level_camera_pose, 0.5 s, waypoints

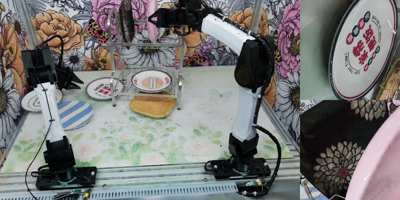R 3 350 980, -76 25 60, 65 30 70, 6. L -347 685 1026, 67 67 32, 60 -74 29, 26. Camera 763, -1 61 80, 100 1 0
R501587495424525560565530570006 L413671506567567532560426529026

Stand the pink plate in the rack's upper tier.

R502590494423522560564529571000 L413671506567567531560426529027
